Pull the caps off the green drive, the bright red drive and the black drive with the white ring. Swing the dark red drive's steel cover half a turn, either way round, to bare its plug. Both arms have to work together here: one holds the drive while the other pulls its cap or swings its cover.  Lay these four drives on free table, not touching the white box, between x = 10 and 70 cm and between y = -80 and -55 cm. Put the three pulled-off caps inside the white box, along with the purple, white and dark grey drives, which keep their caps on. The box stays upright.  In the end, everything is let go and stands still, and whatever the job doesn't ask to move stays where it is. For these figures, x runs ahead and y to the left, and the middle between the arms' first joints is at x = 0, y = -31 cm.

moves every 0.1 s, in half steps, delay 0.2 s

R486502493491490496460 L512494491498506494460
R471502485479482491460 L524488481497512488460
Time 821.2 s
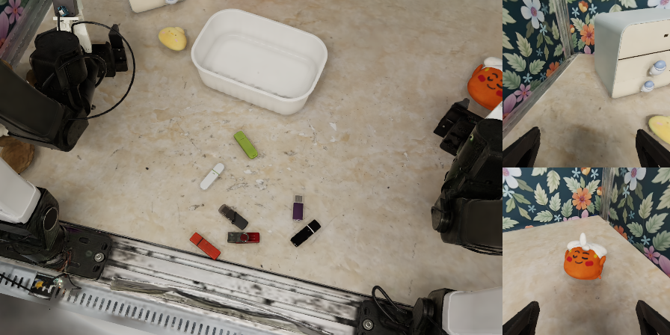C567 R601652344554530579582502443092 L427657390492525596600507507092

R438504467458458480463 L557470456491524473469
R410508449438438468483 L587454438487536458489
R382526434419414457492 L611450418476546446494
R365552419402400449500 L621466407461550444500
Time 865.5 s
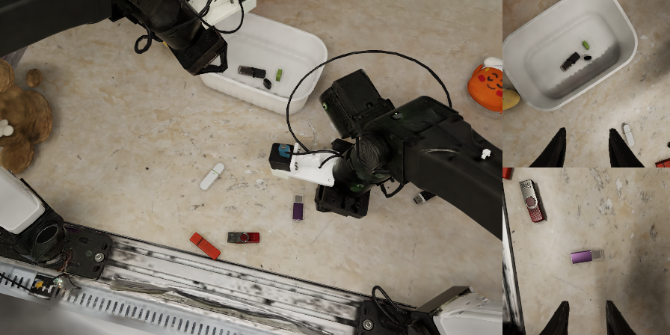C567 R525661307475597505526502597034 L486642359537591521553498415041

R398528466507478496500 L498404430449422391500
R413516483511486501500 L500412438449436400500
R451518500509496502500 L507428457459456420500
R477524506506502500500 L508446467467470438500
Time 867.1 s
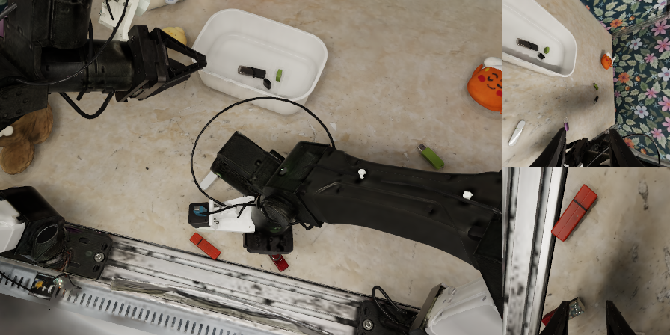C567 R499672295479598501501500600034 L483620339580550534558420482041

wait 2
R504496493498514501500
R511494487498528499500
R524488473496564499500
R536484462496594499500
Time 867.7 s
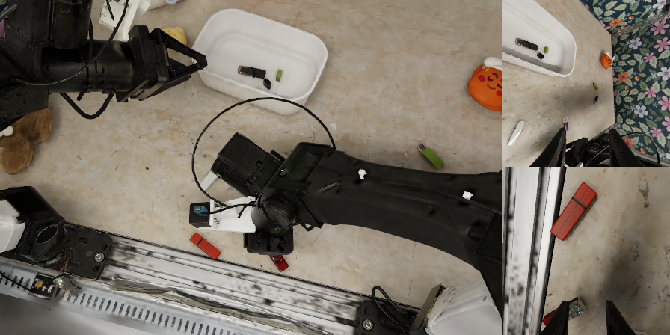C567 R499672295479598501502500600034 L483620339580550534557420482041

R544482455494616502500
R549484456493628504500
R543492466495614503500
R537496476495600503500
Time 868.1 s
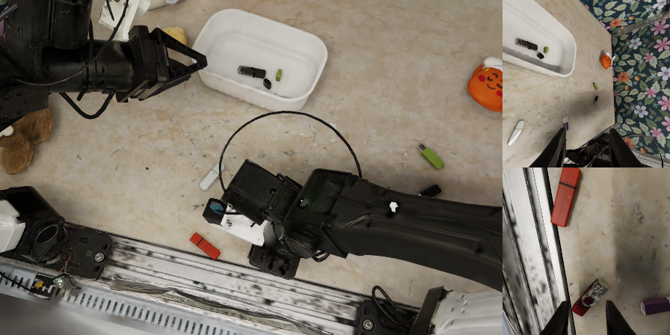C567 R504670288480598506542503591034 L483620339580550534557420482041

R522508490496568501500
R516516500498544501500
R510514506502524499500
R502508508502514499500
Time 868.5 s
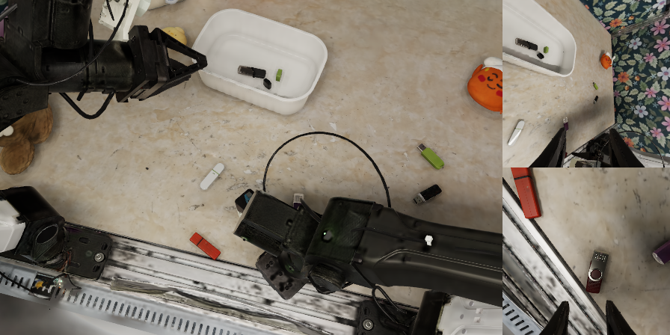C567 R509670285482598511576506565034 L483620339580550534557420482041

R496500509504508501500
R494498508
R496498507
R496498507
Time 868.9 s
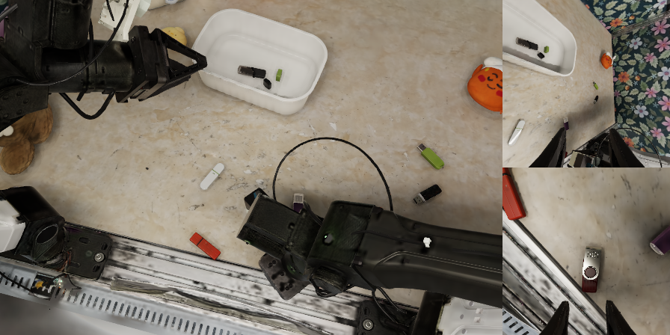C567 R510671285484598512581506559034 L483620339580550534558420482041

R498498507
R497500505
R497500503
hold
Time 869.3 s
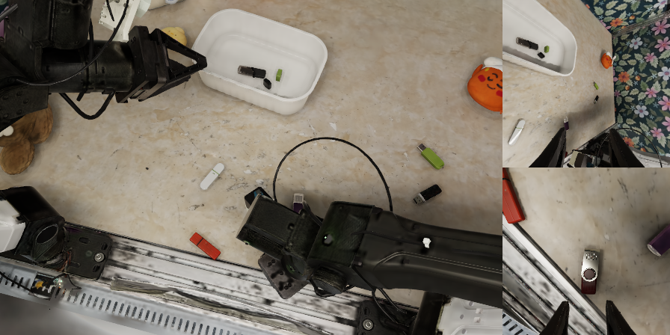C567 R510671286484598513581506558034 L483620339580550534558420482041

hold
R498496501
R498496501
R498496501
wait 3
R498510501501504502500
R499522502501510502500
R498532501500510500500
R506540498499508498500
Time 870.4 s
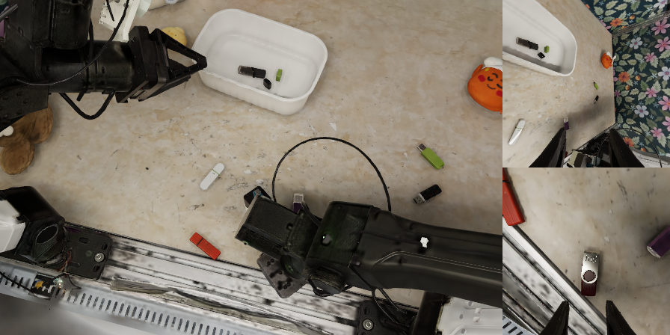C567 R510671286484598514582505558034 L483620339580550534558420482041

R510538497499506496500
R510532497
R508524498
R510520497
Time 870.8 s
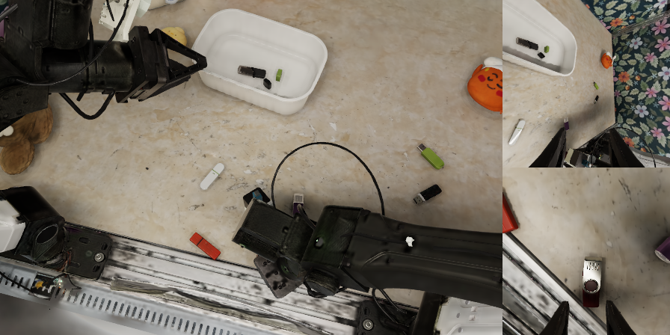C567 R508675287484598515584506554034 L483620339580550534558420482041

R513518495
R513516495
R515516494
R515516494
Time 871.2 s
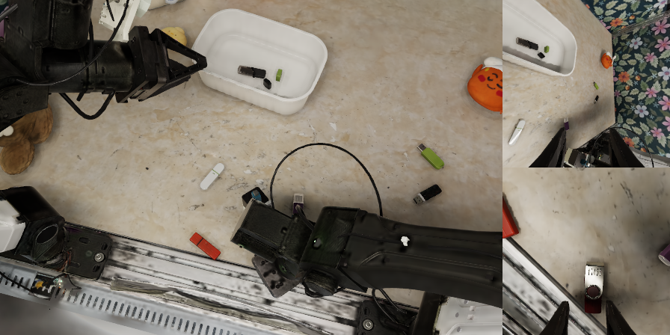C567 R508675287483597516584506554034 L483620339580550534558420482041

R513514495
R508508498
R504502499
hold
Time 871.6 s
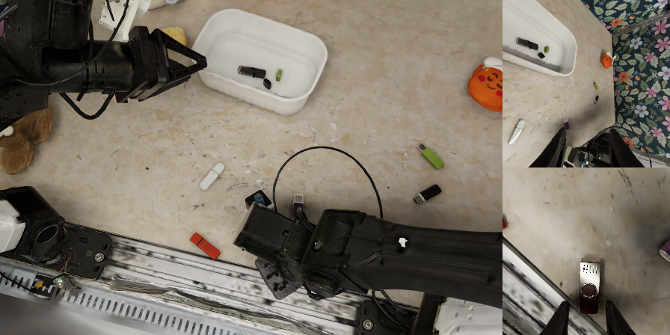C567 R509677287485598515584505553034 L483620339580550534558420482041

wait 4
R511512495497500497500
R522524490494500491500
R520522491494498491487
R511514493495500495487
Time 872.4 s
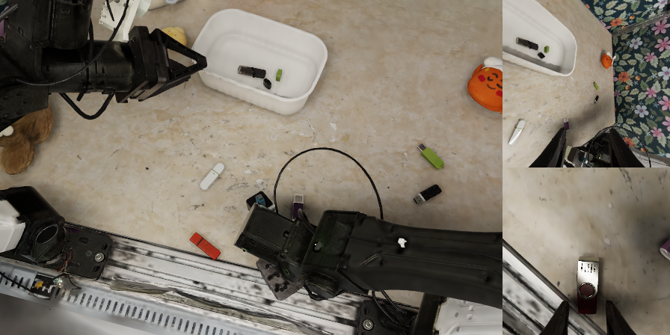C567 R510678286486598515584504553034 L483620339580550534558420482041

R513512495497498495493
R513512493497500495500
R513512495497500495500
R513512495497500495500
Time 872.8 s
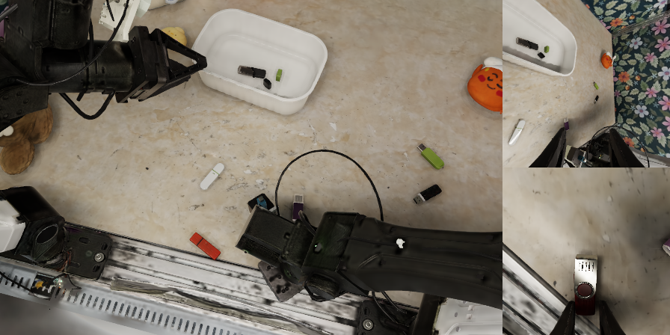C567 R511679286486598514584504553022 L483620339580550534558420482041

R513510495497500495478
R513508493497498495478
R499486498498498501484
R488464501500498506484
R491444529496484507484
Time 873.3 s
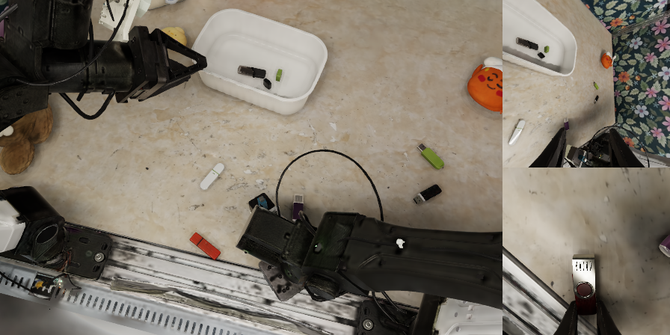C567 R511679286487598515585503553017 L483620339580550534558420482041

R490424556494468510490
R488408604495442520490
R491404624494416524490
R496410637502396531490
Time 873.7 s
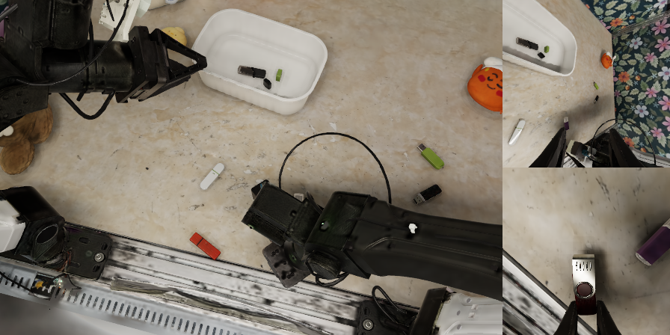C567 R512674292485598512583506556017 L483620339580550534558420482041

R494416636508382537490
R492418630522376546490
R488414631534376553490
R485410634552382557490 L514508507
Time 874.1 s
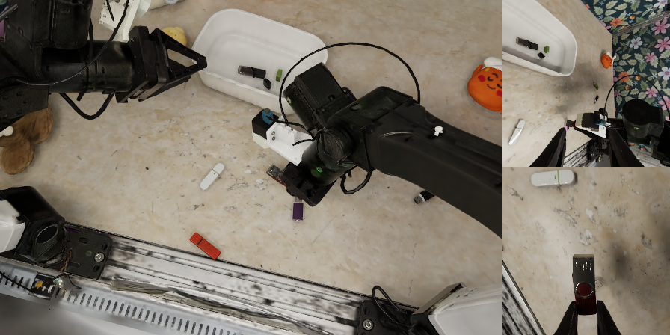C567 R514663314473596506562513577017 L483620339580550534558420482041

R484408638565386560490 L528516513
R483412626572400556490 L566540531
R483416616577412550490 L596558545
R479430580564432539490 L613568555501496498500
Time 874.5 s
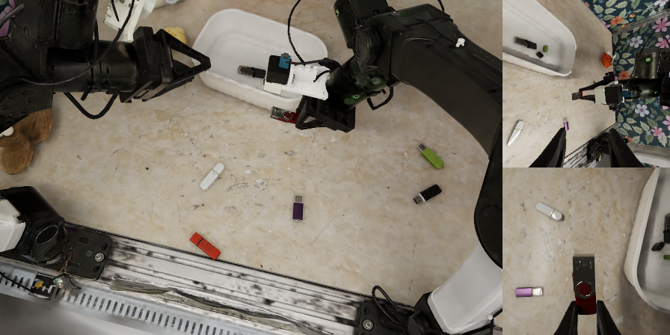C567 R518652341448585505510500600017 L486622340580550533558421481041

R478438557552448532490 L615562561505492495500
R477452531535464524490 L595532556510490489500
R481460515522478519490 L577510550511490485500
R483468506512486515490 L558486541510492483500
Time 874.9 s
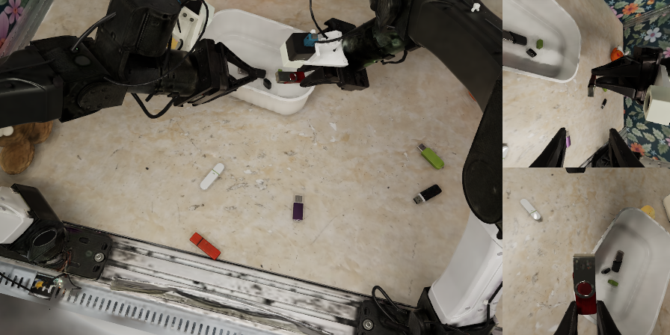C567 R519646353435575510485474595017 L500635344578556529562423483041

R486470508509490512490 L548474535511494485500
R487472507507492513490 L538476527507496488500
R487472507505494511490 L532482521506496490500
R491478506504496509490 L522488515502496493500
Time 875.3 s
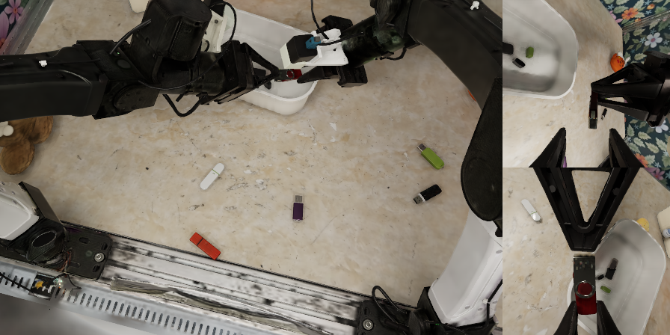C567 R518645354431572509478467592017 L509640350578553532560422482041

R494486502502498506490 L517490510503496495500
R498496499 L513488509503496495500
L513488509503496495500
L513488509501496496500
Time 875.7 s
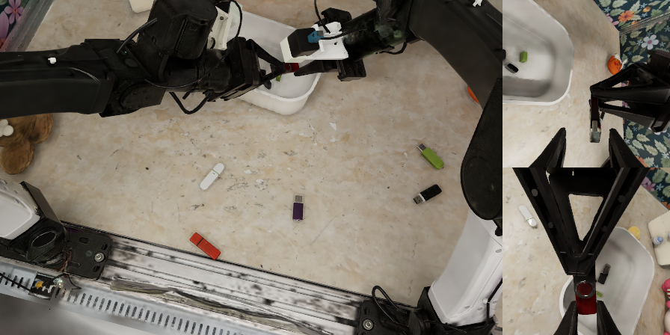C567 R517641355428569510477463590017 L511640351579552533559422482041

L513490509
L510492508
L505496505
hold
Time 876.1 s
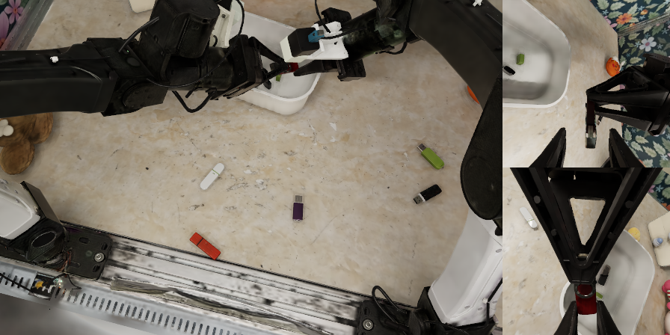C567 R516641354428568509477463590017 L512639352579551534558421482041

hold
hold
hold
L497498497500502500485
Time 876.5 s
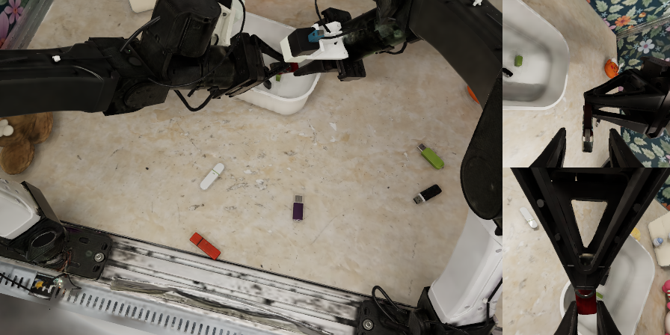C567 R516641354428569509477463590017 L513638352579550535558420482041

L494498491500502500485
L494498491500502500465
L494498491500502500473
L494498491500502500491
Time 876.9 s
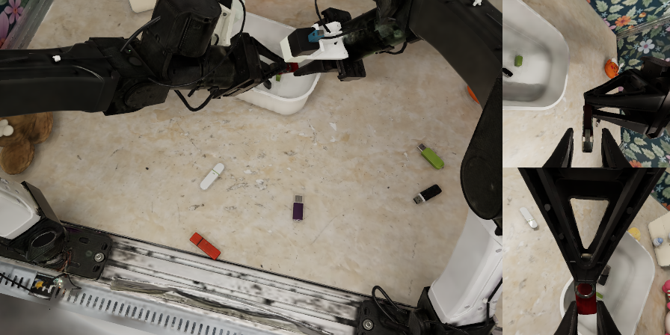C567 R516641354428569509477463590017 L513638352579550535558421482018

L494498491500502500492
L494498493500502500492
L494498493500502500492
L494500493
L495500495
R504502499492512502490 L497500495
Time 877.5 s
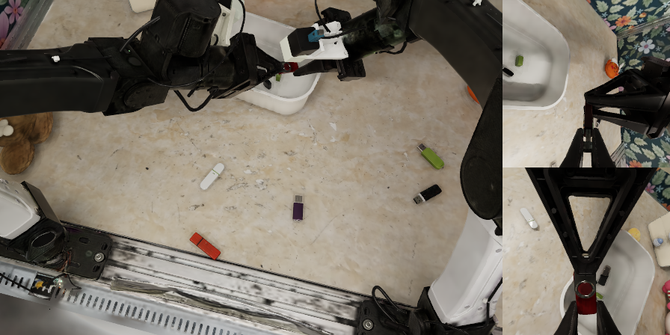C567 R516641354428568509477463590017 L512638352579550535558421482009

R504504499485522506490
R505506495471540509490
R506504490464554511490
R508498492458564513490 L503494497
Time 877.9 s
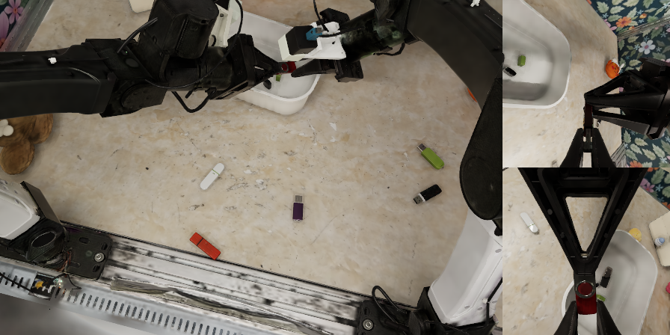C567 R515641354427567509481467593017 L511638352579551535559421483009

R508496492455568512490 L504492499
R505496495454570514490 L504492501
R505496495454572514490 L504494501
R503496497452572514490 L502496501
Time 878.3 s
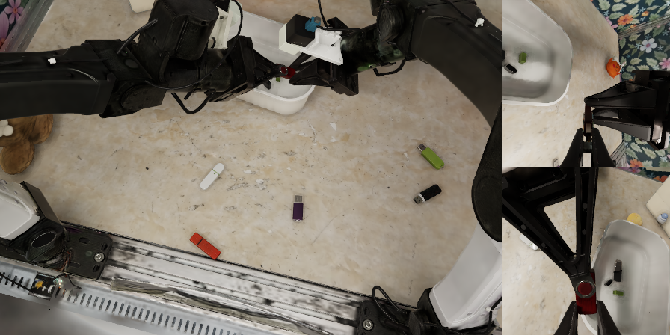C567 R515642352425565515508487599017 L511639351579551535559421483009

R503496497452574514490 L502496501
R501494498452574514490 L503496503
R499494498452576514490 L504496501
R500494500452576514490 L504496501
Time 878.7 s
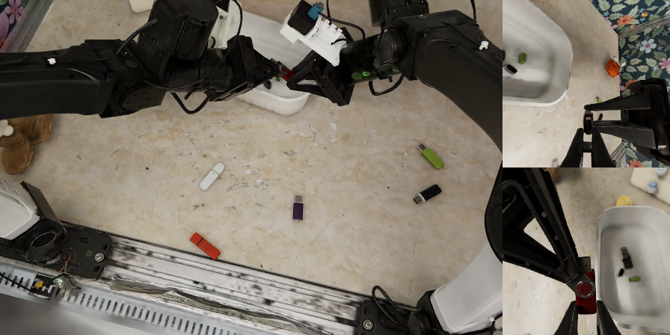C567 R514641351427565521535508593017 L511639351579551535559421483009

R498494501450578515490 L502496501
R499492502450578515490 L502498501
R499492502450580515490 L504498499
R501494504460570512490 L503498497
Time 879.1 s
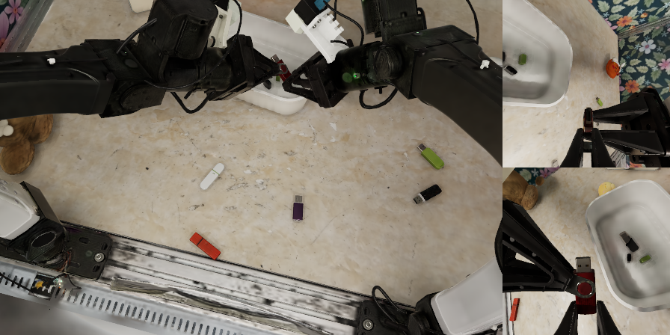C567 R513640351431566528561532573017 L511638351579551535559421483009

R503496505468560510490 L505498497
R508498508481542505490 L505498497
R508500508492528502490 L505498497
R510500508498518499515 L505498497
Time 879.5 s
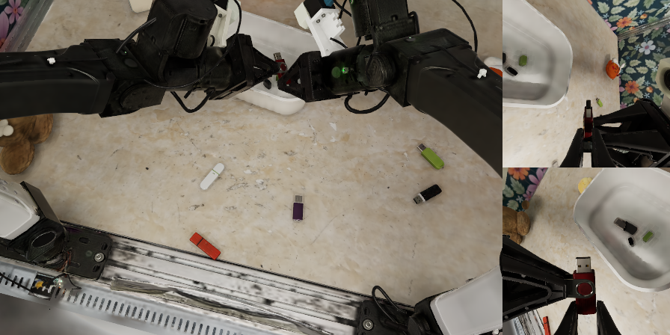C567 R512640351436569533576551540017 L511638352579551536559421483009

R511500510501514498515 L505498497
R511500510503512497513 L505498497
R506496507506508498500 L499502504
R502494506506504500500 L495506505496494501492
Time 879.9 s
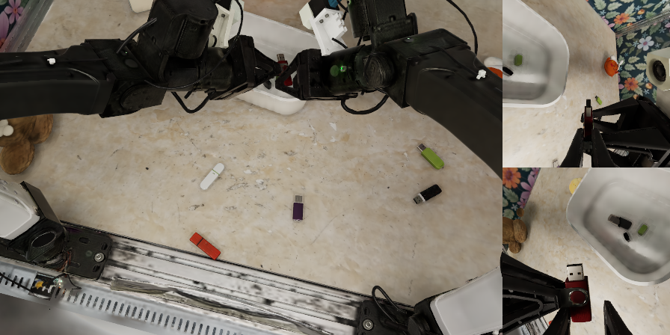C567 R513640352439571534579553531030 L512638351580550534558421480009

R500488506508502500500 L495506505496494501492
R506474500506498500500 L495506505496494501492
R515464496506496498500 L495508505496494501492
R521454494501492498500 L493510506497494503492
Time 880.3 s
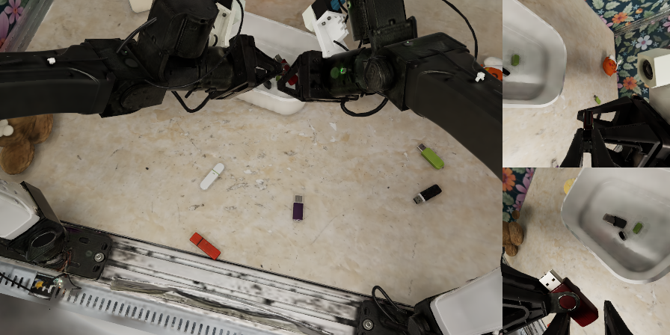C567 R514641352440572536580552528030 L512637351581549533557420479009

R524448496497486495500 L493512504497494503492
R512452505492480492500 L493512504
R499464511485474491500 L493512504
R487494507477470490500 L494512502
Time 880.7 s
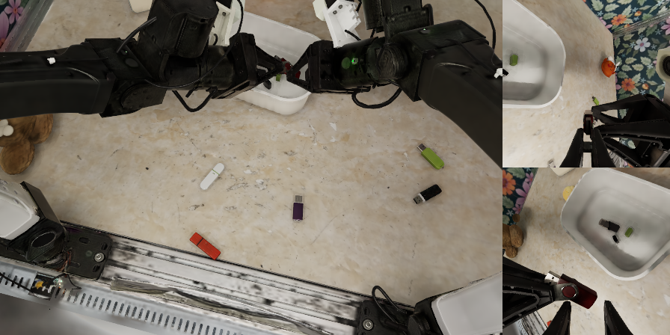C567 R518635354442572538582550529030 L513637351581548534556420481009

R487514499470470487500 L494510502
R490516492468472488500 L494510502
R490508492470472489500 L496508501
R488508493473472491506 L496508501
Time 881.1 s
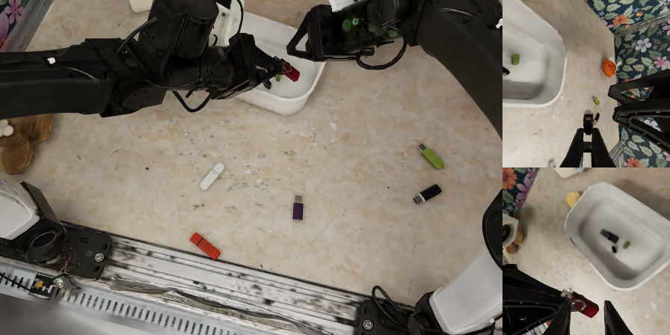C567 R517630361444577531582546535030 L512637351580549534557420482009

R487516491473472491506 L496506501
R481530484473476491500 L498506501
R478540479473478492500 L498506501
R485536473476482496500 L498506501
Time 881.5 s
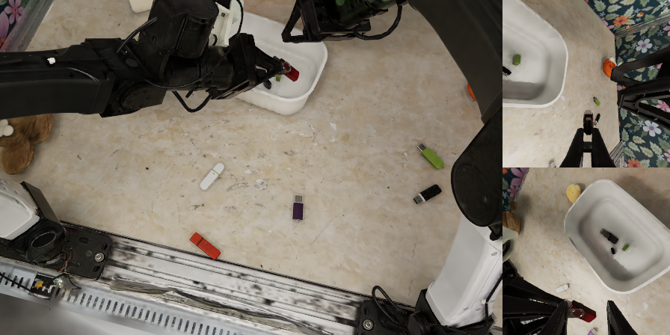C567 R515628365446581521581544539036 L512637351580549535557420482009

R487526472481486497500 L498506501
R489516474485488500500
R490510478490490501500
R489510480490490501500
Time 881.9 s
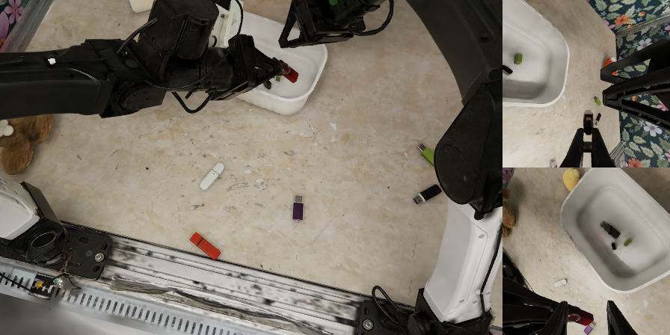C567 R514632365448584513581544540036 L512638351580550534558420482009

R489510480490490501500
R490510484492492502500
R491508488492494502500
R494506491495498503500
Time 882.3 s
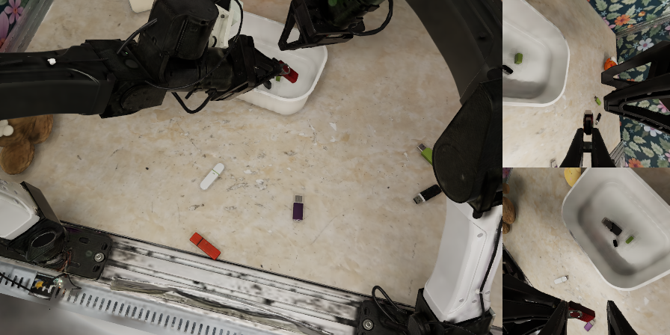C567 R514632364448585511580544540036 L512638351580550534558420482009

R495502495
hold
hold
hold
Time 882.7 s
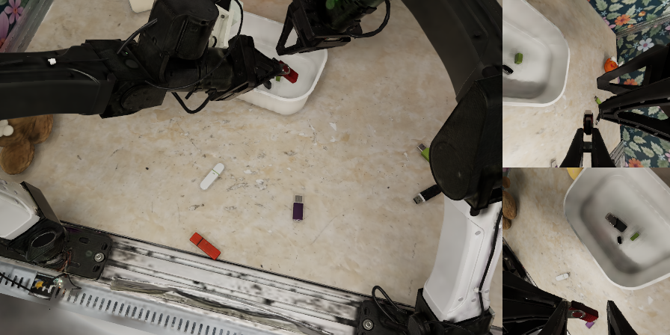C567 R513633362447585508579545541036 L512638351580550534558420482009

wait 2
R508488498502500499500
R515476496502498499500
R522476488514486498500
R527474485526474497500
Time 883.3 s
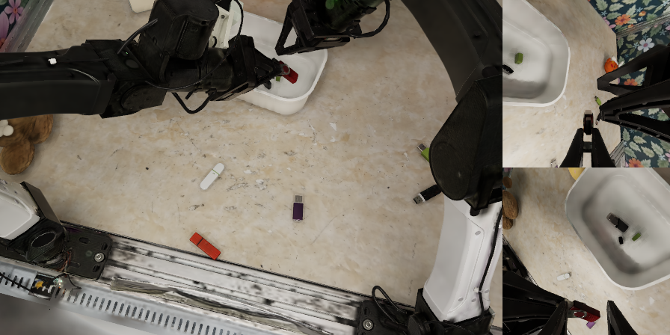C567 R513633362447584507579546541036 L512638351579550534558420482009

R528482480536462497500
R528480482547456496500
R524482490553454497500
R521486493555452498500
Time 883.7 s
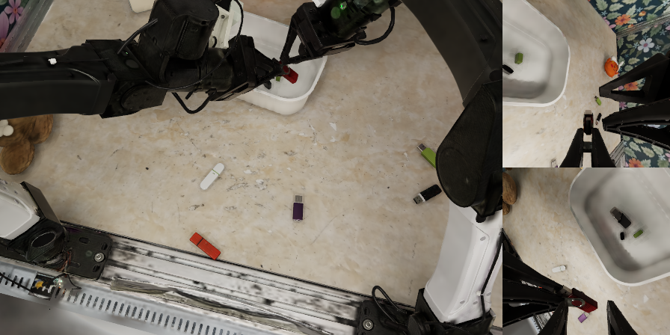C567 R514634358447585505573542553036 L512638351579550534558420482009

R522488496557452498500
R522490496557450498500
R518492497557450498500
R512494499558450500500
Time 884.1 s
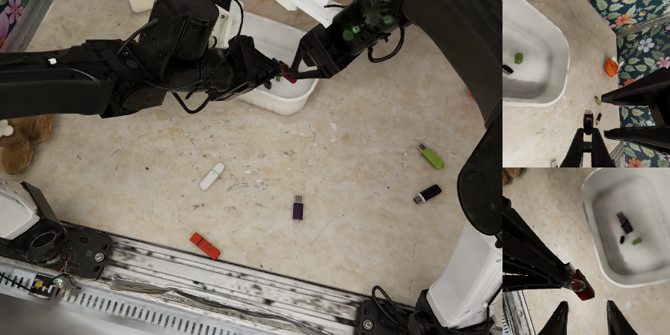C567 R516635354447584509561530573036 L512638351579550534558420482009

R496506507548460500500
R482514517539470500500
R475514523529482501500
R473514522521490503500
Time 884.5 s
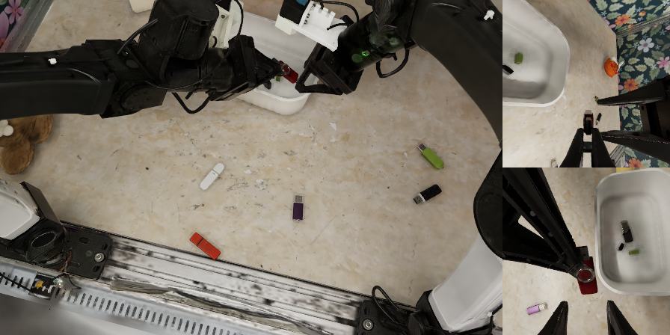C567 R518639350444582515540511591036 L512638351579550534558420482009

R482506517515494502500
R493504514510498499500
R499500513506500500500
R502502508
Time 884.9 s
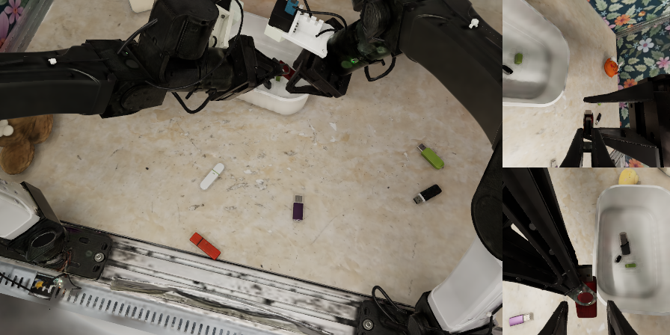C567 R514641352443580518535504594036 L512638351580550534558420482009

R502504506
R503504503
R503504503
R502504501
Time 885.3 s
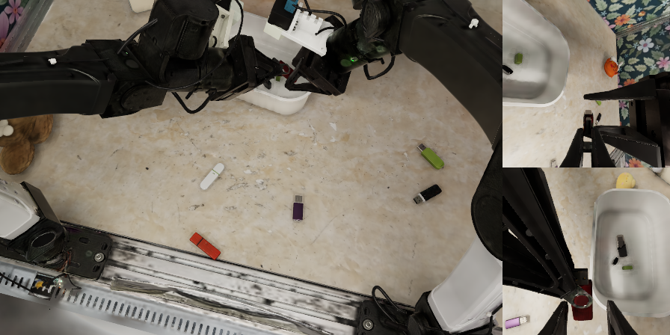C567 R514641353442579520534502594036 L512638351580550534558420482009

R502504501
R502504501
R502504499
R502502499
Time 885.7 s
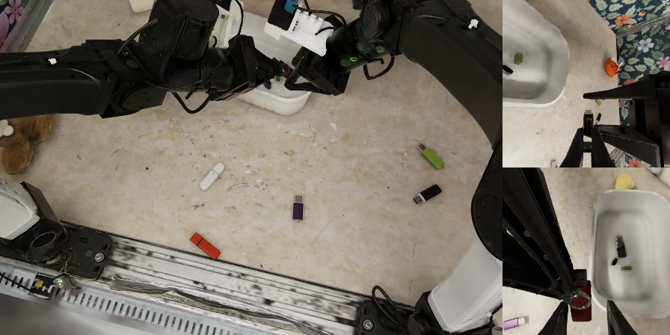C567 R514641353442579520534501594036 L512638351580550534558420482009

R502502499
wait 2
R501498496
R497496490
R497496490501500498487
R498492492502500499487
R497486497504500499493
R495484497
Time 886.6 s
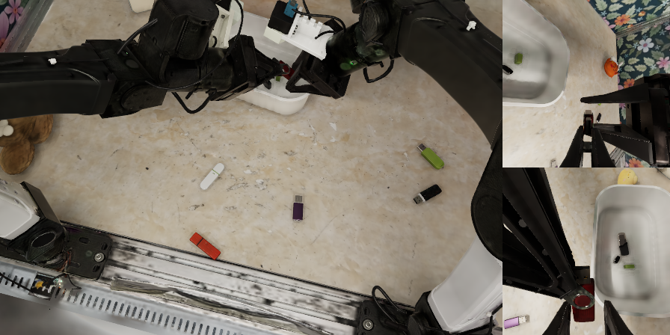C567 R514642352443580519534502594030 L512638351580550534558420482009

R495484497
R495484497
R498486499502500501477
R500488500502502501477
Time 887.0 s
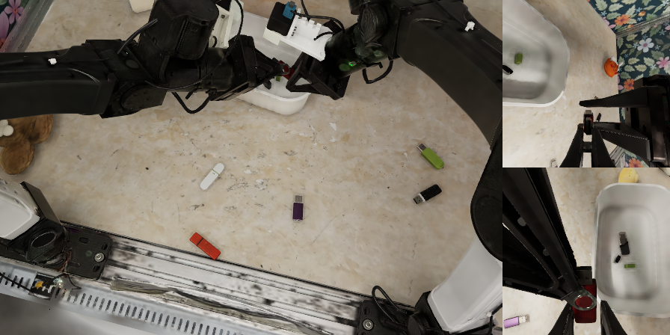C567 R514643352443580519534502594024 L512638351580550534558420482009

R500490500502502501484
R500490500502502501484
R499490498493514504484
R497488495484526508490
R494486493470544512490
